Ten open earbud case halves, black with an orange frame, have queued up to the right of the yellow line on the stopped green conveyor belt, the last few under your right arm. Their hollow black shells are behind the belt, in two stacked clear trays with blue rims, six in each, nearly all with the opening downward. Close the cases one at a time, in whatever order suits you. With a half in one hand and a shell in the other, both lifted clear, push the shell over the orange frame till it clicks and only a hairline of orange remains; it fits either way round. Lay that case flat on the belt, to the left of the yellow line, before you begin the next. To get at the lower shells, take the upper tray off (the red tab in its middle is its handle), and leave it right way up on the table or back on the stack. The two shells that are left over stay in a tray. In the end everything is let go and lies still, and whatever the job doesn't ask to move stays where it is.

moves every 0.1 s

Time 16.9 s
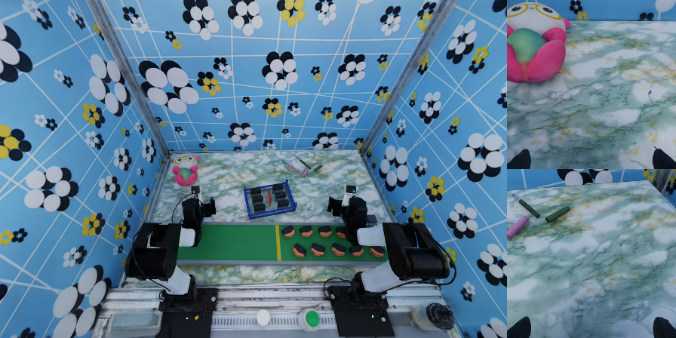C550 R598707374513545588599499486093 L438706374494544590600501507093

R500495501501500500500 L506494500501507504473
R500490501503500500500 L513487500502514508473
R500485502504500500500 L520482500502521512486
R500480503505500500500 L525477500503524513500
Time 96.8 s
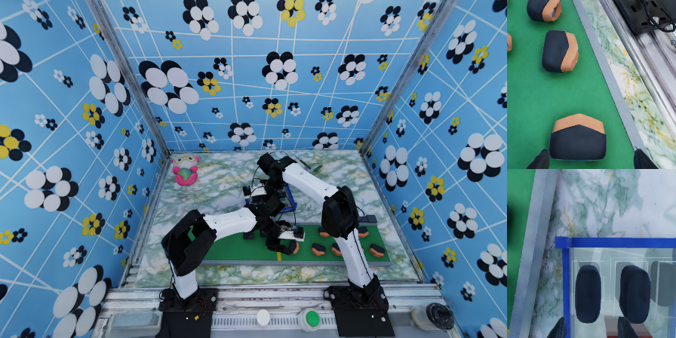C550 R507702367467594494480500598039 L534704319565571473466495406065

R501500498 L504498505505500498500
R501501499 L502499503
hold
hold
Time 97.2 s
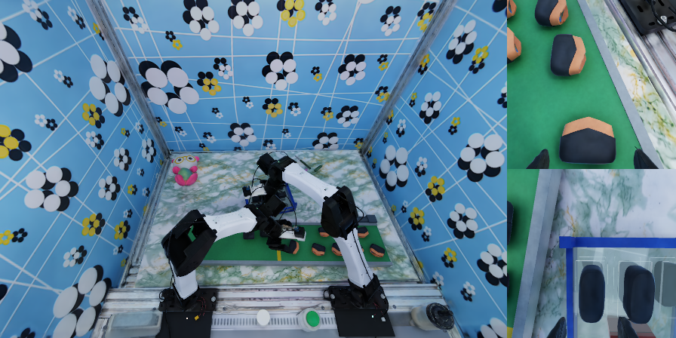C550 R507702366468594493480501598039 L535704320566571476466499406065

hold
L499500498
L499500498
L499500498
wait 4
R499506500500501500500 L502502500499501501500
R498512498 L506505502499503501500
R498517498 L506510502
R500519497 L506514502
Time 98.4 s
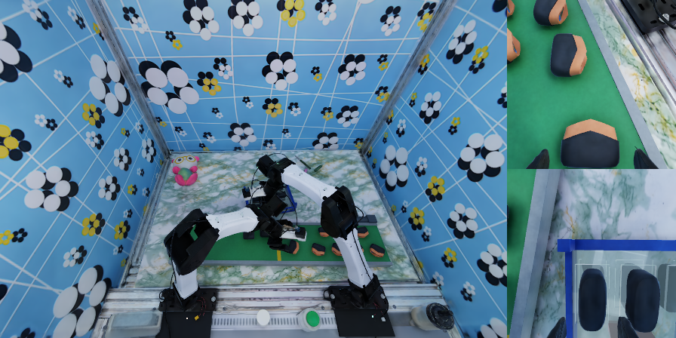C550 R507704365468595492480501598039 L536705321565572475465499406065

R500516499 L504515500
R500513501 L504512501
R500510500 L503510501
R501511500 L502512500
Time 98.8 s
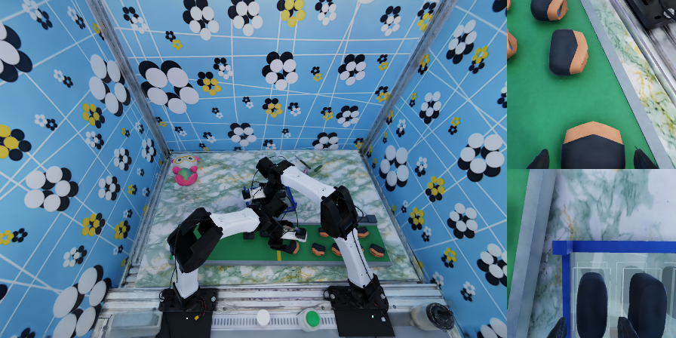C550 R507707366468594493480500598039 L537707321565572475465500407065

R502512498 L500514499
R502513498 L500516498
R502512498 L500515498
R502511498 L500512499
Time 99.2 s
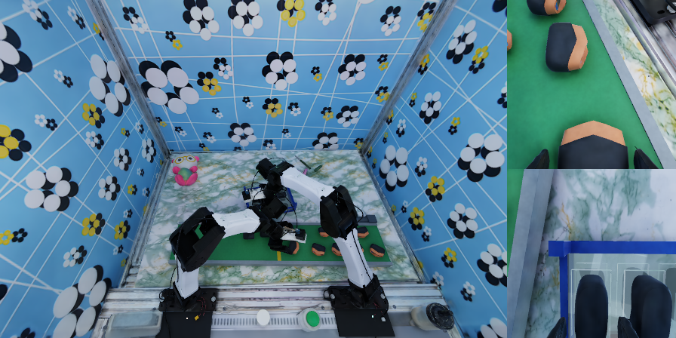C550 R506709366468594493480500598039 L537710321565572475464500407065

R502510498 L500510499
R503508497 L500508499
R503507497 L500508499
R503507497 L499508498
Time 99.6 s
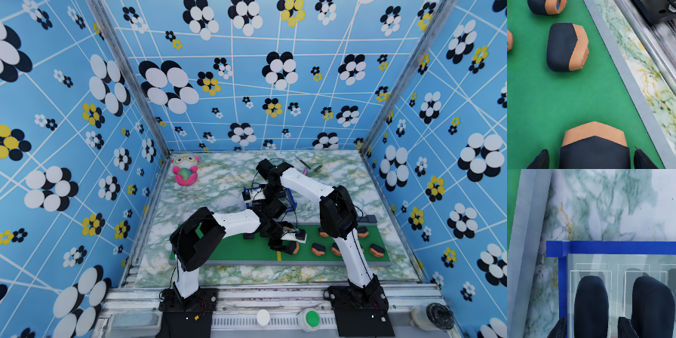C550 R507709366468594493480500598039 L537710321565572475464500407065

R503506498 L499508498
R502504498 L499507498
R501502499 L500504499
hold
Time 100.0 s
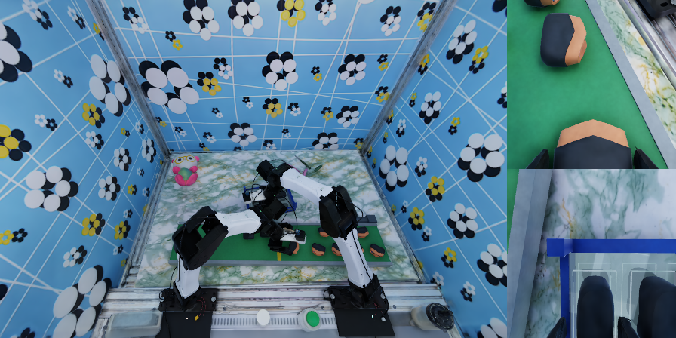C550 R507711365468595492481502598039 L536712321564572474464499407065

hold
hold
hold
R500500500500501500473 L500499500500500499472
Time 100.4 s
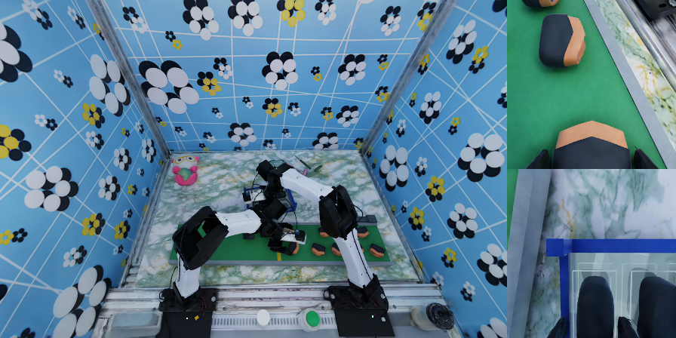C550 R507711365468595492481502598032 L537712321564572474464499407059

R500499500500501500473 L500499500500500499472
R500499500500501500486 L500499500500500500485
R500498500500500501489 L500499499500500500486
R500498500500500501489 L500499500500499500486
R500498500500500501489 L500499500500499500486
R500492500 L499494500
R500487500 L500488501
R500478501 L500479500
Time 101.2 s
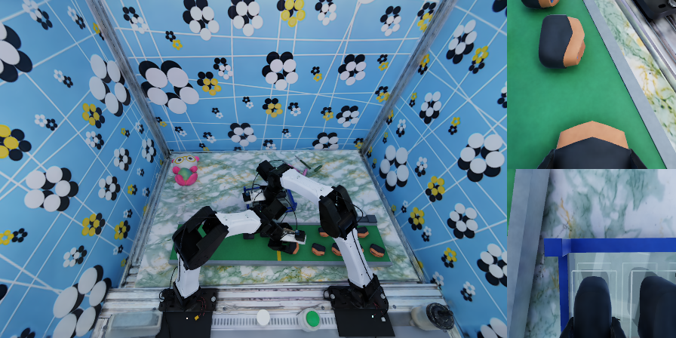C550 R507711365468595492482502598024 L537712321565572474463499407052

R499468501 L500470500
R500464501498506503490 L498463503500497499490
R502465498494511505490 L498459506501494498490
R506469494489517507490 L493463508501490498490
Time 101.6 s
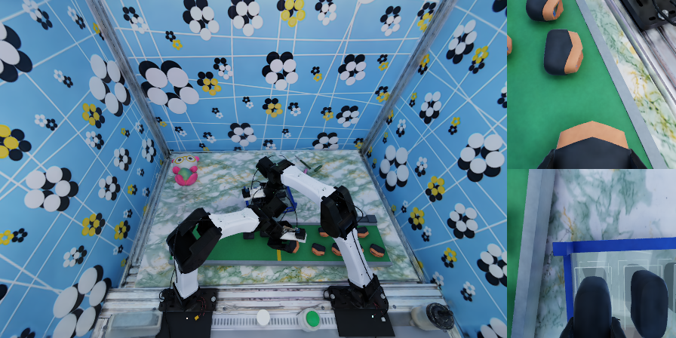C550 R507706365468594491487505599024 L536706320565571474465498406052

R505466493487521510490 L490469510500487499490
R506464495487523512490 L485475513500483499490
R506466493487524512490 L480482514500480500490
R505472492486523513490 L479486515501478499490
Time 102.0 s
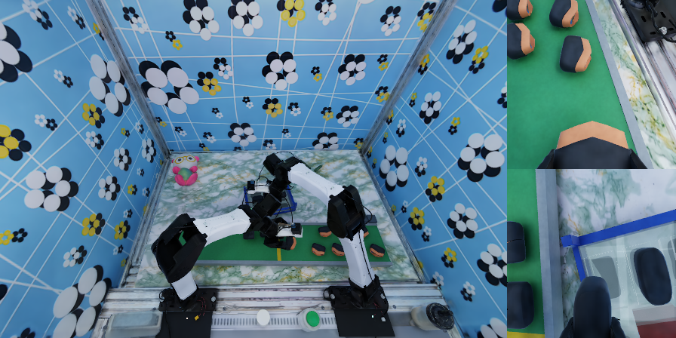C550 R510700363460591487509518598024 L531700321569570481477497403052

R503475493486523513490 L482485519502477497490
R502476494486523514490 L483484522503476495490
R501475496486523515490 L484485524504475494490
R500475494486522515490 L484486525505475493490
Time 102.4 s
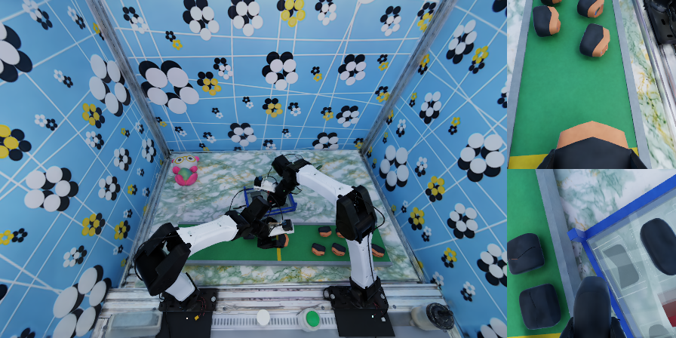C550 R514699360450585483529535589024 L524698323573569494496496400052

R499475495486521516490 L485486527506475493490
R498475493485520516490 L486486529506475491490
R497475493485520516490 L486486531507475490490
R497475493485519517490 L485487531507475489490
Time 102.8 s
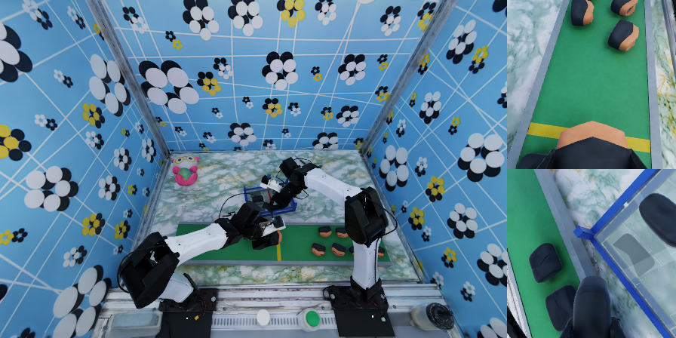C550 R516698356439577481544552573024 L518699326575565510516497401052

R497475492484518517490 L486486532508476488490
R496474492484517517490 L486485533508476487490
R496474492484515517490 L486483534509476487490
R496474492485513517490 L487482533509477486490
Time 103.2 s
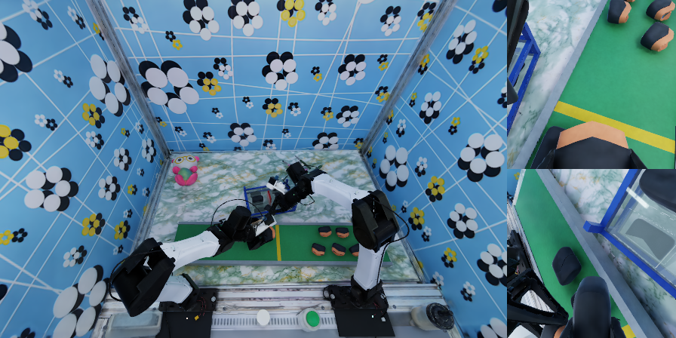C550 R517696352429567480550569553024 L513701331576560525534497406052

R496474493487511516490 L489481531510480487490
R496475495489509515490 L491480529509482488490
R495477499494506512490 L495478525509486490490
R495478500496504511490 L496478523509487490490
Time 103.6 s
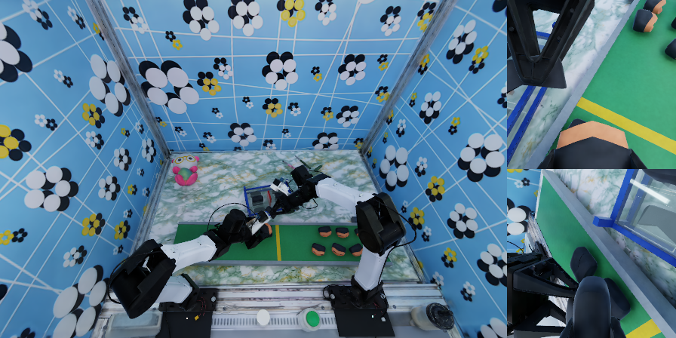C550 R517694349422559479549578538024 L510702335576554536545497411052

R496479499496504511490 L495480521508488491490
R498480497495504511490 L492482521508488491490
R499479497495504511490 L492482521507488491490
R498478499496504511490 L492482521508488491490
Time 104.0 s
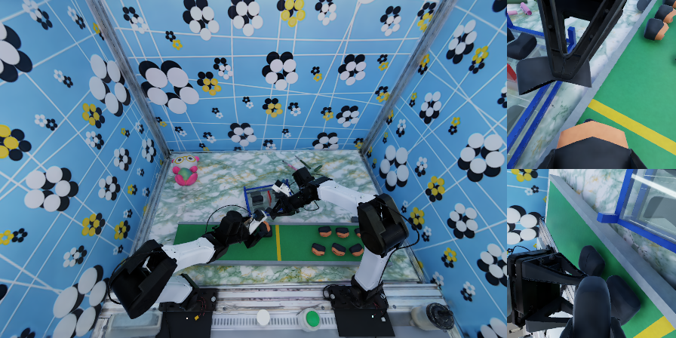C550 R517694348419554479548583529024 L508702337576550542550496414052

R497479500498502510490 L494482519507489493490
R497480501500501508490 L496483517507491494490
R497481502502500507490 L497483515506492495490
R498483502503500507490 L498485514506493496490
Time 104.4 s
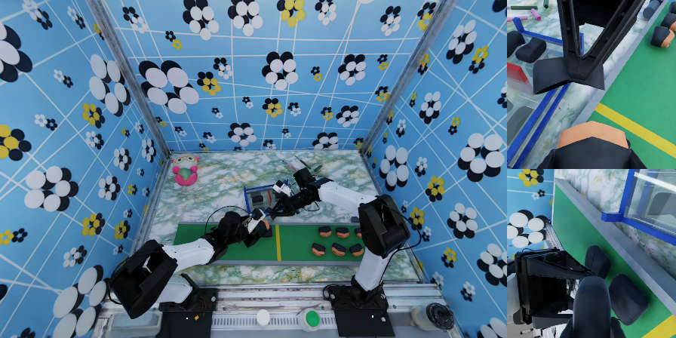C550 R517693347417552479547585524024 L507701338575548545553497415052

R498483502504499507490 L497486513505494496490
R498483502504499506490 L498486512505494496490
R499485502503499505490 L498488510504495497490
R499490502503499504490 L499491507503497498490
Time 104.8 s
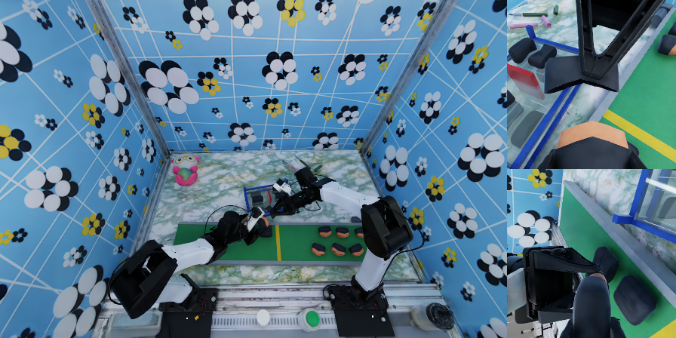C550 R517690347415548479543587526024 L507699340574545550556498417052

R499494502502499502490 L499493504502498498490
R499498502 L500496502
R499499502 L500498500
R499499502
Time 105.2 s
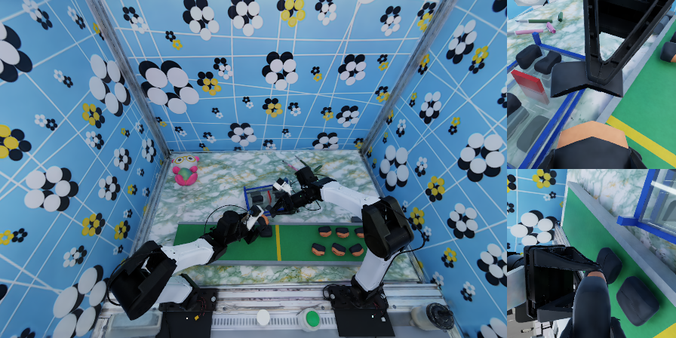C550 R517689348414547479541587527024 L507697341575542551557498418052

hold
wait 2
R500502499
R500502499
R500502499
